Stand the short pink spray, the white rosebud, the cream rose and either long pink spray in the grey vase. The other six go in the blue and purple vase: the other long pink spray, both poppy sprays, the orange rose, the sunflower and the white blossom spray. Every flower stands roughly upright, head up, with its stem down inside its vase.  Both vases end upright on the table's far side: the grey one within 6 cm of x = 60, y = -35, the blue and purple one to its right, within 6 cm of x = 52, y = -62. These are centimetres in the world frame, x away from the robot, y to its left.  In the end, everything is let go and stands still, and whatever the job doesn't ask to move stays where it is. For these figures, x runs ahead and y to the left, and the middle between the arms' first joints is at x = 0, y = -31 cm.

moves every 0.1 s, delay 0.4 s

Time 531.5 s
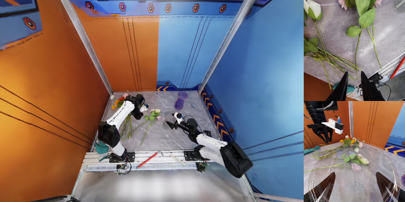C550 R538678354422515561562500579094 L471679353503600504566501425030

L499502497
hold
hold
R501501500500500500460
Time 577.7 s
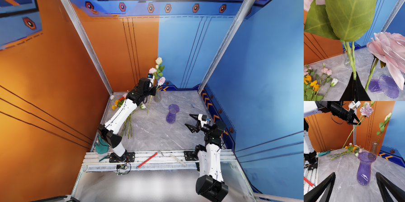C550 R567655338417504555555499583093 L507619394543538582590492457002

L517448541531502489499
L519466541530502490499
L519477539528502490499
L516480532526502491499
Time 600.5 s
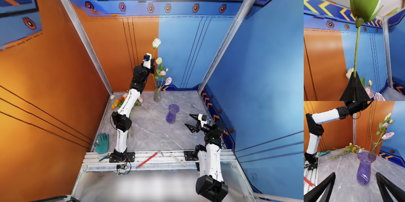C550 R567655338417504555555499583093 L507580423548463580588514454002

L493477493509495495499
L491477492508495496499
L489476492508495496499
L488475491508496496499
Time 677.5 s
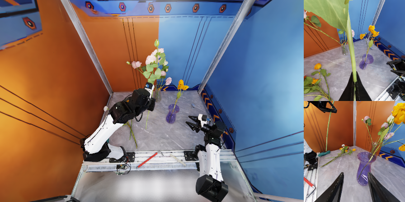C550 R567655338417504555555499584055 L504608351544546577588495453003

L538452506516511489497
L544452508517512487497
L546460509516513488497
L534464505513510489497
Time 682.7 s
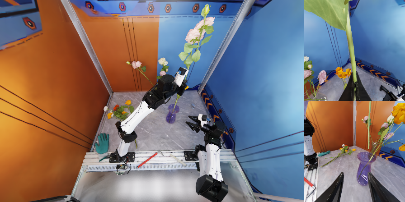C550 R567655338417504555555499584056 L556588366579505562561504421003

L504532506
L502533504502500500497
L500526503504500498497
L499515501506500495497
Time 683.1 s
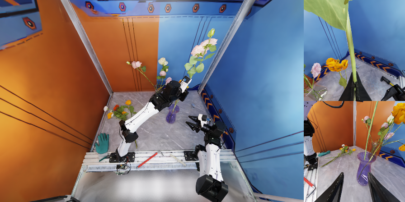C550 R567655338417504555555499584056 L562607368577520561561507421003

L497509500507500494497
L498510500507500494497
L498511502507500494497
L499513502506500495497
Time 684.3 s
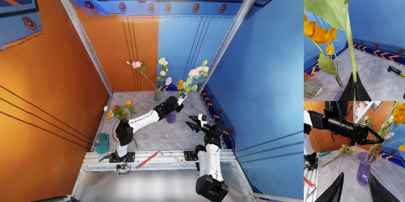C550 R567655338417504555555499584056 L564642370575526560559513421003

L497497500503500496497
L497497500503500497497
L497496500502500497497
L497494500502500497497
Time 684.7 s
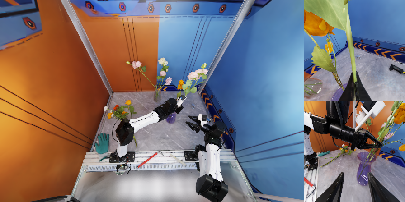C550 R567655338417504555555499584056 L563646370575526561559514421003

L497493500502500497497
L497493500502500497497
L497493500502500497497
L497493500502500497497
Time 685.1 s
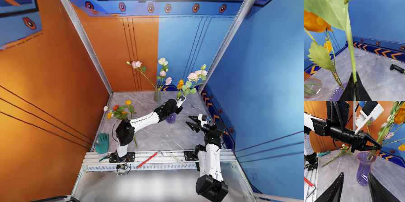C550 R567655338417504555555499584056 L563648370575526561559515421003

L497493500501500497497
L498493500
L498493500
L499497501
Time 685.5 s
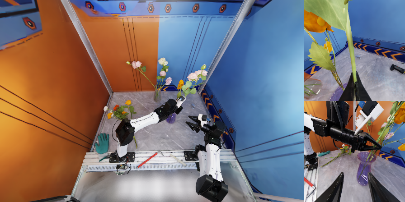C550 R567655338417504555555499584056 L563648370575525561559515421003

hold
L499504502
L499504501
L500504501
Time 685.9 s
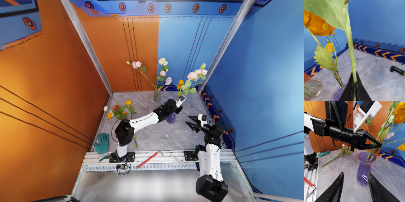C550 R567655338417504555555499584056 L563645370576522561560515421003

L500503500
L500503500
L500503500
L501503500
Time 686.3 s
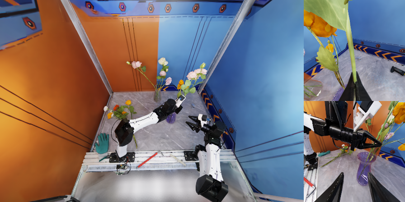C550 R567655338417504555555499584056 L563645370576522562560515421003

L500502500
L500502500
L500502500
L500503500
L501502500
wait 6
L501500500500500500540
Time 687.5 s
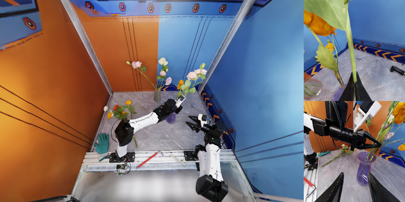C550 R567655338417504555555499584056 L562646370575523562560515421003

L501500500500500500540
L501500500500500500528
hold
hold
hold
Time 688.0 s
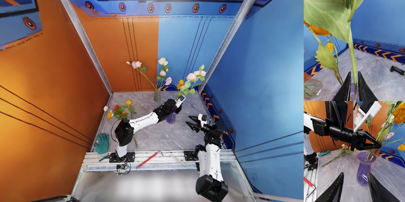C550 R567655338417504555555499584056 L562646370575523562560515421029

hold
hold
L489495491
L478491482
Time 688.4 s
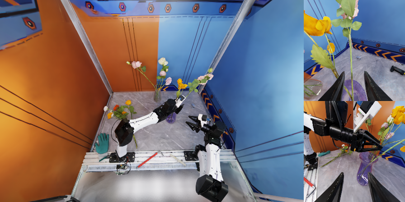C550 R567655338417504555555499584056 L562646370575523562560515421044

L468486474
L471484476
L468485479499498499500
L463496483497497501500
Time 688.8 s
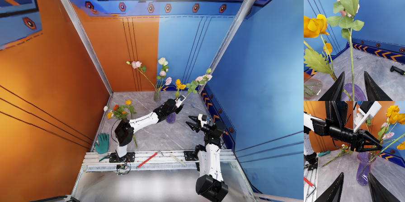C550 R567655338417504555555499584056 L562646370575523562560515421044

L457508483494496504500
L467509486494497504500
L464510495492495504500
L459516502490492505500
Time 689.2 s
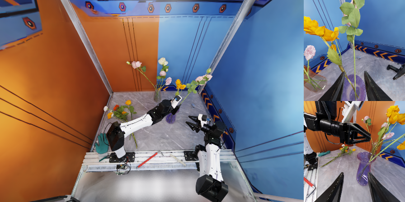C550 R567655338417504555555499584056 L553639364576520562561514422044

L451525505487491507500
L461523502489493506500
L461522501488493505500
L460524501487493505500
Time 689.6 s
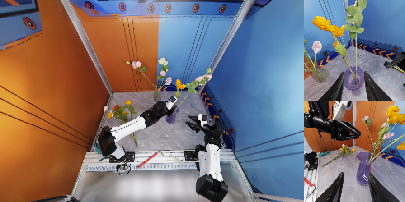C550 R567655338417504555555499584056 L543638360574524563563511423044

L453527502485492506500
L463523500488494505500
L464524497487494505500
L463527497485494506500
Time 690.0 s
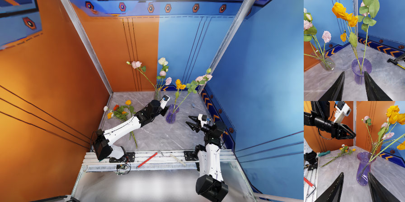C550 R567655338417504555555499584056 L531640362567532567569506428044

L457530498483492507500
L453531499482490507500
L454530497481490506500
L462526495483492505500
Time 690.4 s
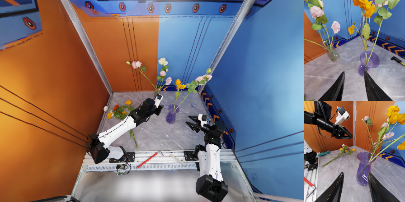C550 R567655338417504555555499584056 L519643364560541569575501434044

L462525495482491505500
L461524495481490505500
L468517495484492504500
L466518496483491504495
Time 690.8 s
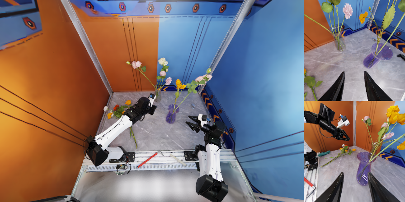C550 R567655338417504555555499584056 L505650367549554568583495444044

L465523496480490505495
L473522496483492505500
L472526496481491505500
L470528494479490506500
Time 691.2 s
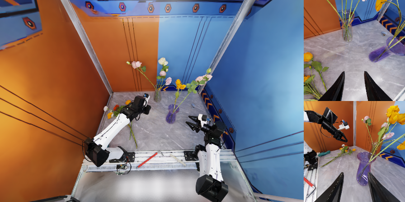C550 R567655338417504555555499584056 L493655367540566564589491455043

L462529497477487506495
L460530496476486507495
L461531493475486507494
L462530492474486506500
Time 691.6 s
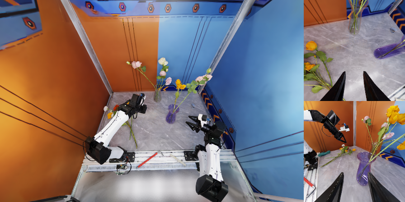C550 R567655338417504555555499584056 L485659368531576557593488466040

L461530491474486506500
L461530490473486506500
L464528488474487506495
L469524488477488506495
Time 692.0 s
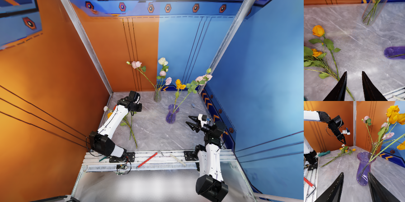C550 R567655338417504555555499584056 L472666371518588544598488484033

L473521486480490505500
L482514485485493504500
L484512486486494504500
L485511488487495504500
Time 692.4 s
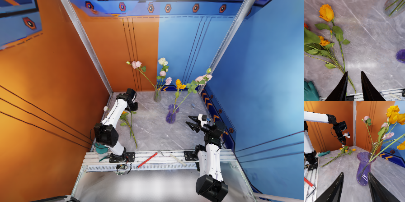C550 R567655338417504555555499584056 L461673372508596527600491501029

L484511490488495504500
L484512489488495504500
L486511488488496504500
L487510489489496503500
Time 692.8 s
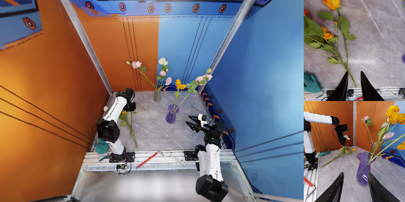C550 R567655338417504555555499584056 L456676372505598516599493510028

L487510489489496503500
L487510488489496503500
L490508488491497503500
L493506488492499503500
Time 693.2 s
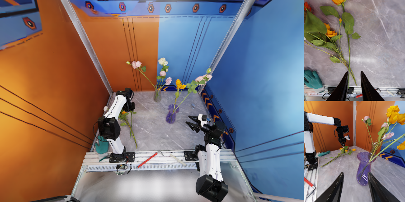C550 R567655338417504555555499584056 L453678372503599511599495514028

L495505488493499503500
L495505489493499502500
L495505489493499502500
L496505489493500502500
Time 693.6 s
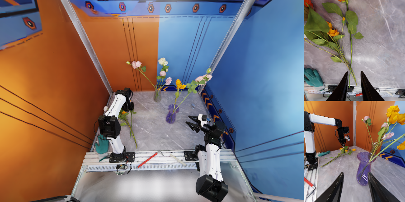C550 R567655338417504555555499584056 L451680373502600508598496517028

L496505490494500502500
L497503493496500502500
L498501496
L499501498
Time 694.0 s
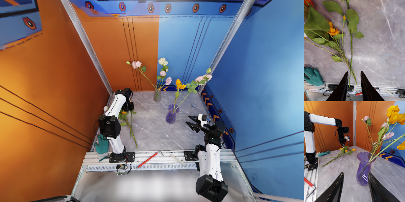C550 R567655338417504555555499584056 L450680372502600506598497518028

hold
hold
hold
L499515504502500500500
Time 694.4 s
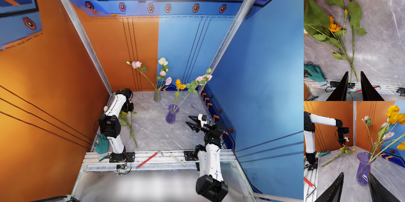C550 R567655338417504555555499584056 L450681370500600502598500518028

L498530507503499500500
L497536507504499500500
L497538511506499500500
L497537516509500500500
L498533517509500500500
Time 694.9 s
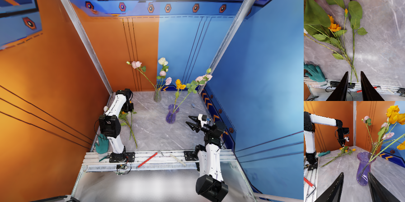C550 R567655338417504555555499584056 L449683370500600501598500518028

L498535516508500500500
L499535516507500500500
L500537513505500500500
L500528509504500500500
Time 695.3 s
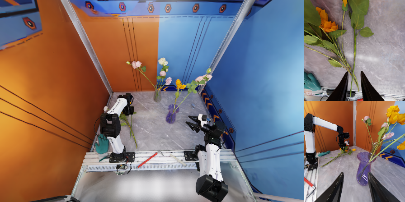C550 R567655338417504555555499584056 L448696370499600502598501519028

L500522508504501500500
L500518508504501500500
L500519506
L499520503
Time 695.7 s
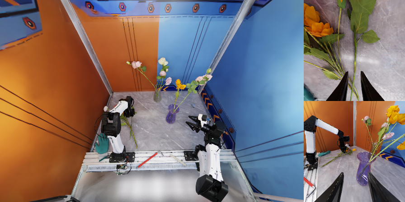C550 R567655338417504555555499584056 L448706372498600504598501519028

L499518501
L499515501
L500514501
L500514501
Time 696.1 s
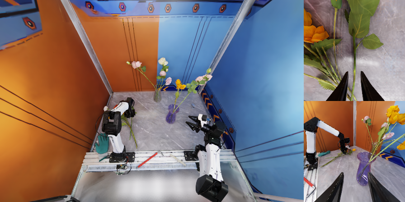C550 R567655338417504555555499584056 L448711374498600507598500519028

L500515500
L499512499
L499509498
L499506498
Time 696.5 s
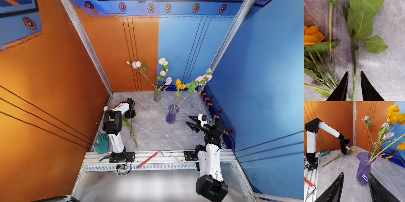C550 R567655338417504555555499584056 L448715375499600508598500520028

L500505498
L500505497
L500505497
L500505497
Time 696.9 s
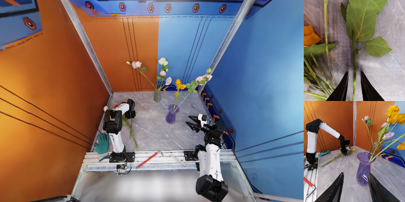C550 R567655338417504555555499584056 L448717375499600508598500520028

L500505497
L500505497
L500505497499500500472
L500505497499500500472
L499505496499500500490
L499505495
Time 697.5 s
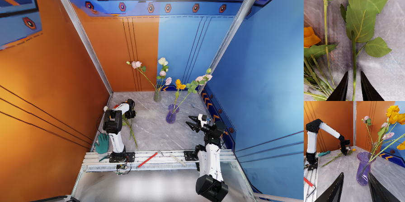C550 R567655338417504555555499584056 L448717375499600508598500519028

L500505495
L500505496
L500505496
L500505495
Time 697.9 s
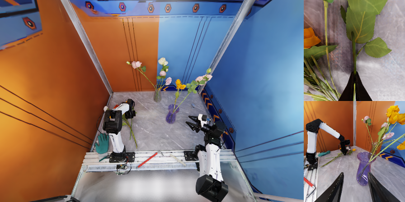C550 R567655338417504555555499584056 L448717376499600509598500519004

L500505495
L500505495
L500505496
L500505496
L500505496
L500505495
L500490496501500501497
L499476496504500501497
L502457491508500502497
L505438490513500502497
L510422487518501503497
L513419483520501503497
L518424476520504502497
L520429472519506501497
L522434472519509500497
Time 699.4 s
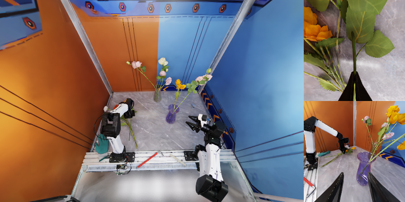C550 R567655338417504555555499584056 L447707373497599515598500519004

L525437473520511500497
L526439473521513499497
L527440474521514499497
L527440475522515499497
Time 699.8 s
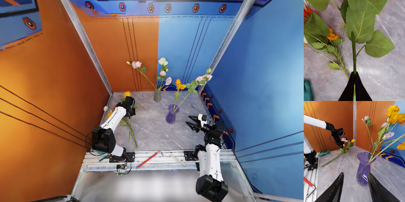C550 R567655338417504555555499584056 L453684368497593537599498513004

L527438477522515499497
L531432482523515497497
L533425486525514495497
L538421491526514493497
